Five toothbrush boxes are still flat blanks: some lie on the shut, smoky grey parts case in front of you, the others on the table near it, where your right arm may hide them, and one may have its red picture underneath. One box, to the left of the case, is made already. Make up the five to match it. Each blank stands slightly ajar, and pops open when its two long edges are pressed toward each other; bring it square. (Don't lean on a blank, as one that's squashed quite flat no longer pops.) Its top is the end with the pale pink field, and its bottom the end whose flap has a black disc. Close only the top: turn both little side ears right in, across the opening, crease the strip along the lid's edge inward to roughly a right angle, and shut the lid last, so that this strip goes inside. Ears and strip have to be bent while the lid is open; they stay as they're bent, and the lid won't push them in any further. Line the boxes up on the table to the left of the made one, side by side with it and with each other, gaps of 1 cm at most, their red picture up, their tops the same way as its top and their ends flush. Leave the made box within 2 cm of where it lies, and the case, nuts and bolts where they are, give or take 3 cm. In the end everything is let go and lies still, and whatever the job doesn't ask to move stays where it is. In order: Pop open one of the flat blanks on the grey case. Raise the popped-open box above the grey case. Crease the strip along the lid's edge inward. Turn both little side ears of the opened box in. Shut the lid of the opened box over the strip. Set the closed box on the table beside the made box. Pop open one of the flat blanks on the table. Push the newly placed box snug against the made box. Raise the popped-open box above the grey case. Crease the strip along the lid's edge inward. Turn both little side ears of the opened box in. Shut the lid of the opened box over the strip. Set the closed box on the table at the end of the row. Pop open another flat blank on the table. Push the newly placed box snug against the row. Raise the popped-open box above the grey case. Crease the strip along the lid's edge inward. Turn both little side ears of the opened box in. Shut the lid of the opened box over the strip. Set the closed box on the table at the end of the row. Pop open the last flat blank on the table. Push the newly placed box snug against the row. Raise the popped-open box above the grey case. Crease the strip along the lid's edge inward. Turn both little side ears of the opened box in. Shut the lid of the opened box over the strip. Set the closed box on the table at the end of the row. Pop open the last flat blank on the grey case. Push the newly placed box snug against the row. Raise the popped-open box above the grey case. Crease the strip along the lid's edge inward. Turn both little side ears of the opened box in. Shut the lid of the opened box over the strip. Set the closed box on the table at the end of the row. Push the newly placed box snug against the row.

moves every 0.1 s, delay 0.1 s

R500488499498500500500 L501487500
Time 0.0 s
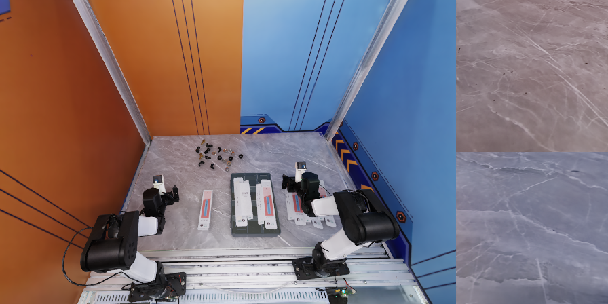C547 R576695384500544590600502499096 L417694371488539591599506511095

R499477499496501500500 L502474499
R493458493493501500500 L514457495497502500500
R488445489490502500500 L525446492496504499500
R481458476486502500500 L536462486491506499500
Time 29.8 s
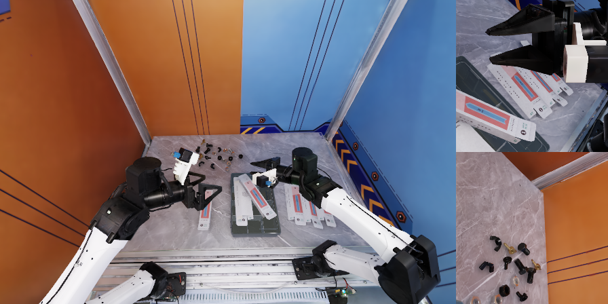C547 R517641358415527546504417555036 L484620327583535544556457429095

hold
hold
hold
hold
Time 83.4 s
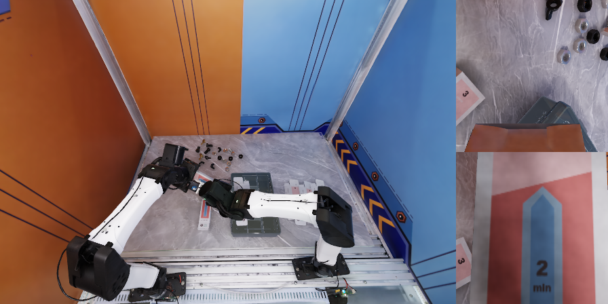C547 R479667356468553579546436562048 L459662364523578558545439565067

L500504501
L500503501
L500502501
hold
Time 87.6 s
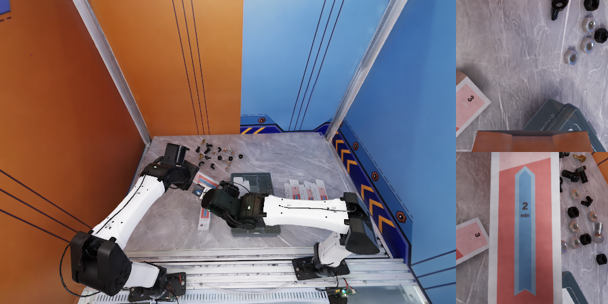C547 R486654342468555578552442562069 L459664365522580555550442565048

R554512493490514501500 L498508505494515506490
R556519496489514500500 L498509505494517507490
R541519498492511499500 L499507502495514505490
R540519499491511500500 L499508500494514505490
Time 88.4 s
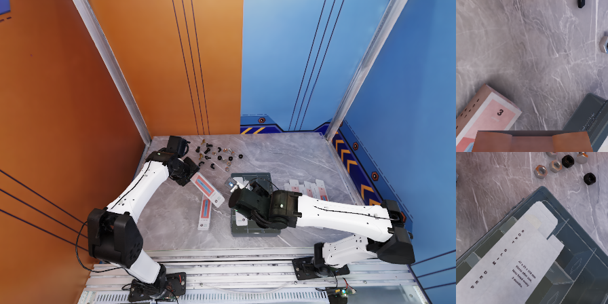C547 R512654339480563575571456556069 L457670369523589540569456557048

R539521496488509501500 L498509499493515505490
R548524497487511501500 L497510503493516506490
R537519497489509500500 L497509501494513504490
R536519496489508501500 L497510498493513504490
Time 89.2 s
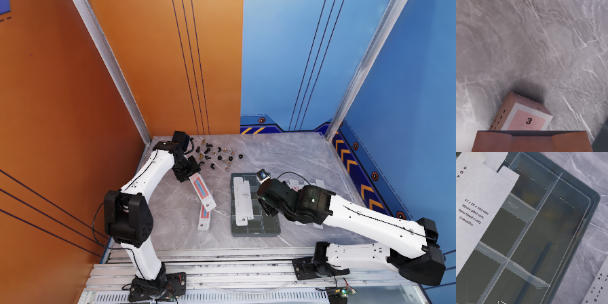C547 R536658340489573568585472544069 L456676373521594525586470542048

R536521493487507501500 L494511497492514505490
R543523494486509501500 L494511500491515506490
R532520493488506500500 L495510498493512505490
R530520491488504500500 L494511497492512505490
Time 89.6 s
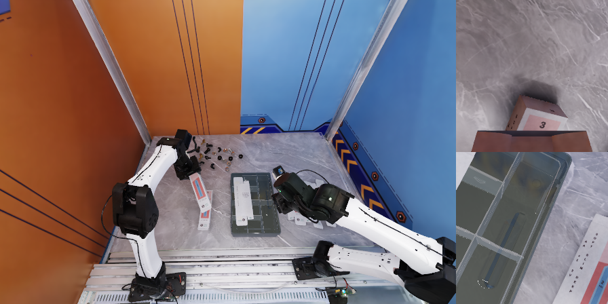C547 R549659340493577564592481534069 L456679375519597518591476533048

R532522492486504500500 L493511496491513506490
R542524493485506501500 L493512500491515507490
R528520492488502500500 L493511498492512506490
R525520490487500501500 L492512495491512506490
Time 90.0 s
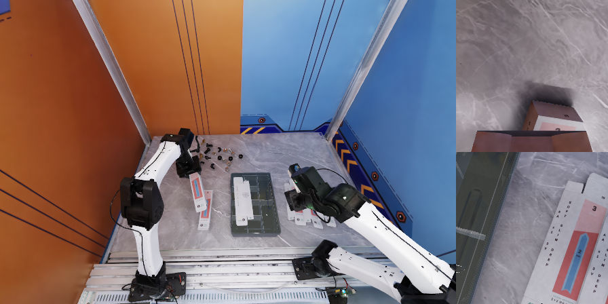C547 R561661339497581558597487523069 L455681377515598511596483523048

R525520490486499502500 L493511496491513507490
R537521492485504504500 L493512499490515507490
R524519491487500503500 L494511496491512506490
R519521491487497504500 L495515494491513506490
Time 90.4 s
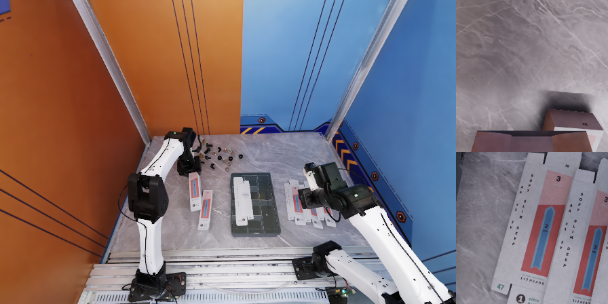C547 R574663339501586552599492511069 L454684379510599505599489513048

R520523491487497505500 L495517493490514507490
R532524492486502506500 L495520498490515507490
R519522493488498506500 L496517497491512506490
R515525494489496507500 L497521494492509504490
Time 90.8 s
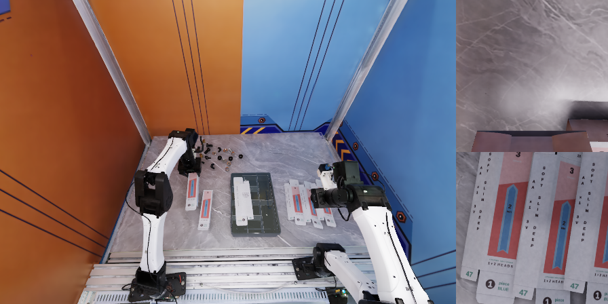C547 R586666337503589545600496501069 L452689381505600499600495503048

R515527494490496508500 L500522493493507503490
R522529494490500508500 L501524495495506502490
R521533494490500508500 L503532496495504502490
R519536496492499508500 L504537496495503501490
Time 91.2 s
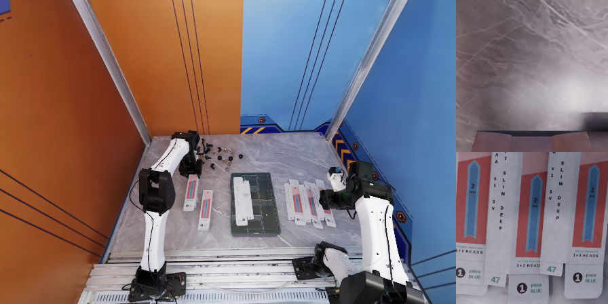C547 R595672335501593536600500495069 L451694382502600496600498498048

R514533497494498507500 L504533497496503501490
R512532499496498506500 L504526497496502500490
R509529500498497506500 L504519497497502500490
R508529500498498506500 L503515496497502500490
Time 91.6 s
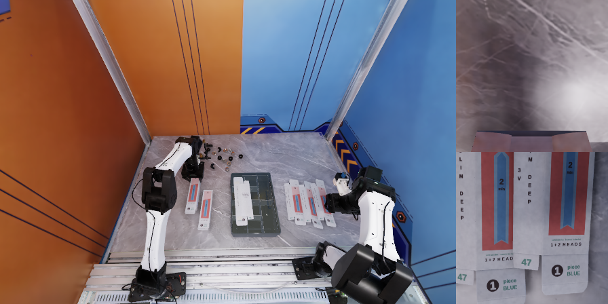C547 R602681334499596529599504490069 L452701382501600495600499497048

R506526499498498506500 L503515494497502500490
R501520500499497505500 L502514492496502501490
R499518500499497505500 L502514491495501501490
R498517499499498505500 L502512492495501501490
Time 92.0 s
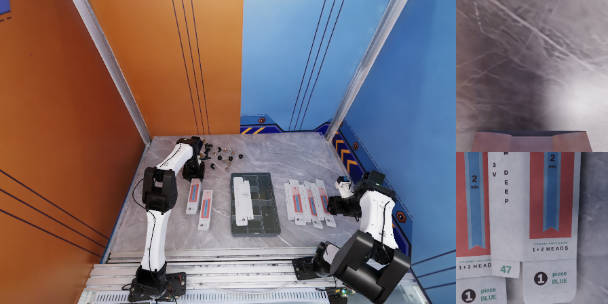C547 R606686334499596527599505489069 L453703383501600496600498497048

R498518498498498506500 L502512492495501501490
R498518497498498506500 L502512492496501500490
R497517497498498506500 L502511492496501500490
R497517497498498506500 L502510492496501500490
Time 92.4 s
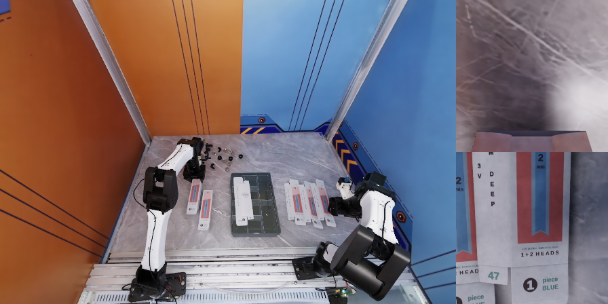C547 R608689334499596526599505487069 L453704383501600496600499496048

R496516497498498506500 L502509492496501500490
R494514497499498506500 L502509491496501500490
R492512497499497506500 L502509491495501500490
R491511496499497506500 L502508490495501501490
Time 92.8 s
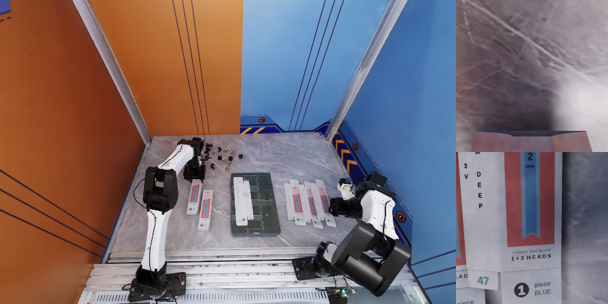C547 R609691334499597526599505487069 L453705383501600496600499496048

R491510496499497506500 L502508491495501501490
R491510496499498506500 L501507491495501500490
R490510496499498506500 L500505492496500500490
R491508497499498506500 L499502494
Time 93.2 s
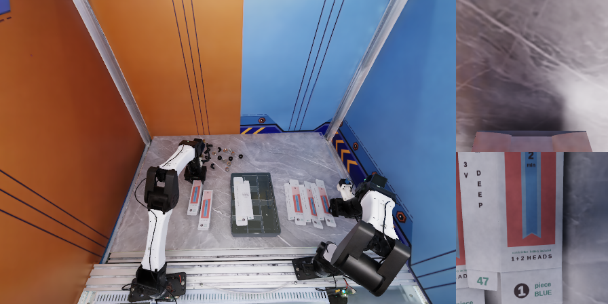C547 R609692333498597526599506487069 L454706382501600494600499495048

R494505498499498504500 L499501496
R497502499
R498501499
R498500499
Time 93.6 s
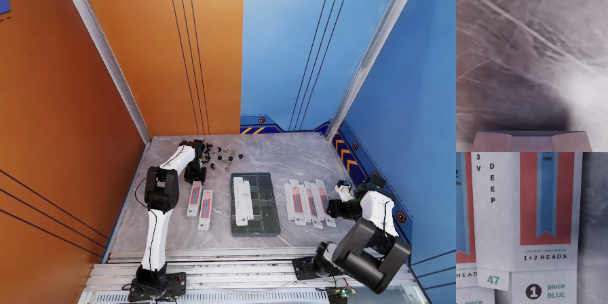C547 R607693333493596525599510489069 L454707381500600492600499495048

R499500498
hold
hold
hold
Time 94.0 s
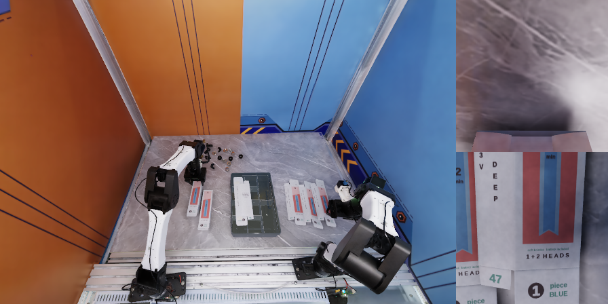C547 R607693333493597525599510489069 L454707381500600492600499495048

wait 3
R501507498 L502500500
R501514495 L503501500
R502521492 L504502500
R503522493 L505502501
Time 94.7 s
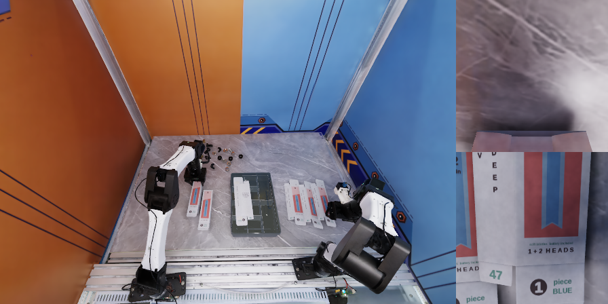C547 R606696331492597523599511488069 L454707380500600491600499495048

R505520496503499498500 L505501502
R506518499503499497500 L504501503
R505512502503499497500 L503501503
R505509504503499497500 L502501503
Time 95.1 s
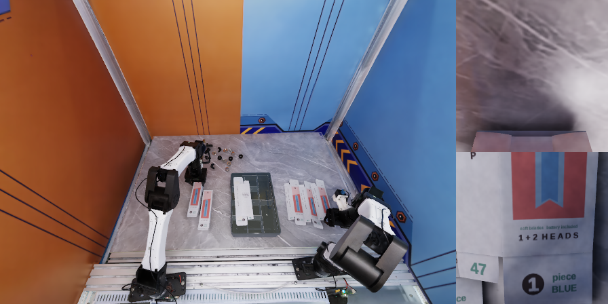C547 R606703328491597522598512487069 L455708380500600491600499495048

R505509504503499498500 L502501503
R504511504503499498500 L502501503
R503511503 L502501503
R503509504503499498500 L502501502
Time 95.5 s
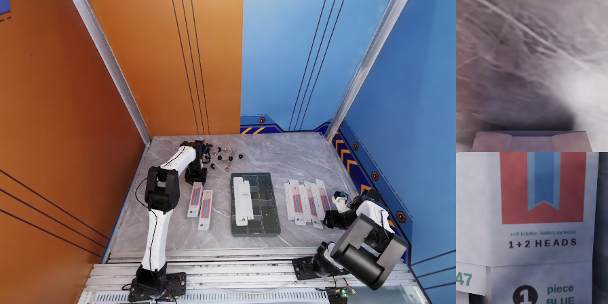C547 R606707327492597523599511488069 L455708380500600492600499495048

R504507505
R503508505
R503508505
R502506504
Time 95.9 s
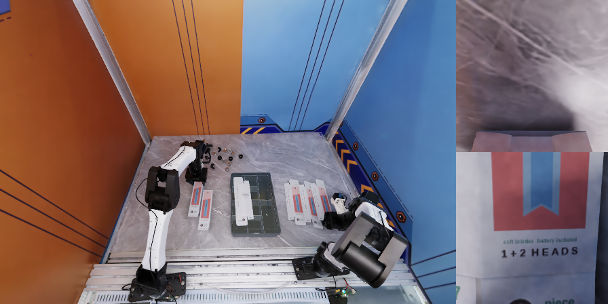C547 R606709327492597523599511488069 L455708381501600492600499496048

R503503504
R502500504
R502500503
R501500503
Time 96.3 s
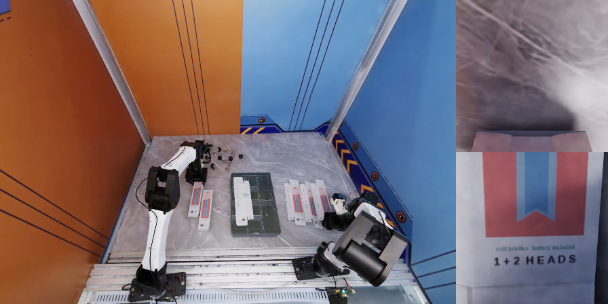C547 R607710328493597524599510489069 L455708381501600492600499496048

R501500503
R501500502
hold
hold
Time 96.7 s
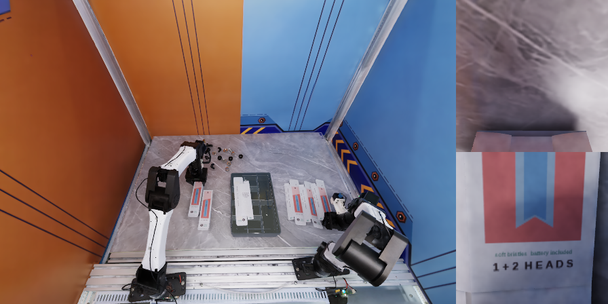C547 R607710328493597525599510489069 L455708381501600492600499496048

hold
hold
R500500500499500500474 L499501500500500500519
R500500500499500500474 L499503500500500500519
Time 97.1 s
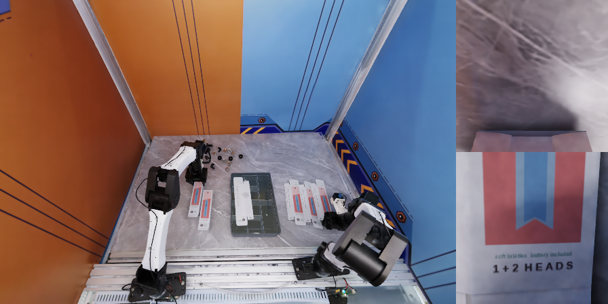C547 R607710329493596525599510489063 L455708381501600492600499496050

R505499500499500500485 L500502508501500500515
R511497500 L500502516503500500500
R510497500 L500500515
R515495502 L501496516503500500500
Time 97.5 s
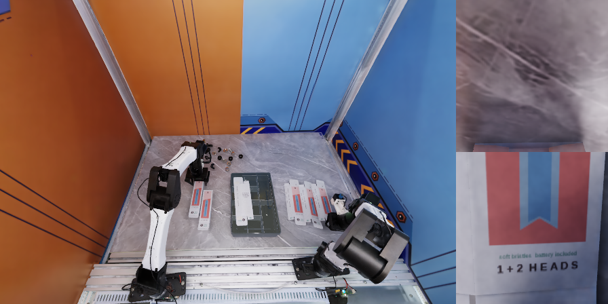C547 R608711328492597524599511488045 L456710383501600493600499496065

R516494503 L501493516503500500500
R518494504 L501493518504500500500
R513494504 L499496510
R510495504 L498497506
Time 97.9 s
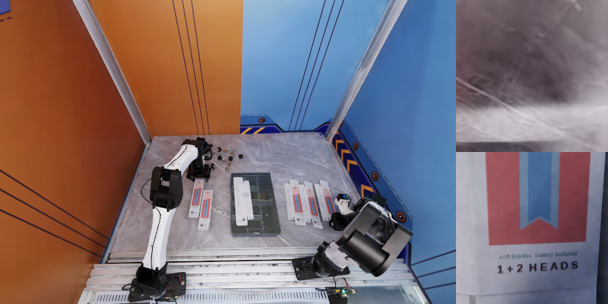C547 R612711328492597524599511488045 L457709388502600497600498495065

R509495504 L498496507
R510495504 L498496509502501501500
R511494504 L498495509
R511494505 L497495508
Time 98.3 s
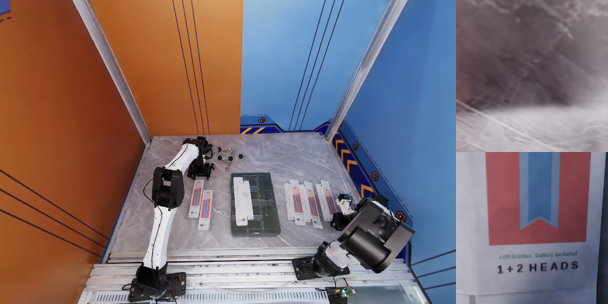C547 R613711327492597524599511488045 L458709390502600497600498495065

R509494505 L497495508
R507495504 L496496504
R505495504 L495497501
R505495504 L495497501
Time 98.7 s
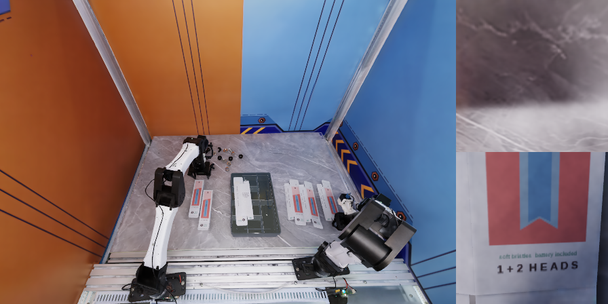C547 R615711327492597524599511489045 L458709392502600498600498495066

R505495504 L496497502
R505495504 L496497501
R504496504 L496498501
R501498502 L497499501
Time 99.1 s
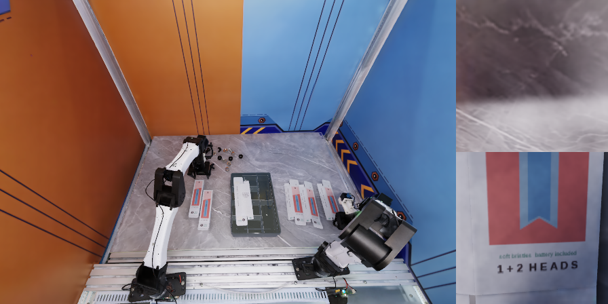C547 R616710328493597525599510489045 L458709392501600498600499495066

L497498501
L498498501
hold
hold
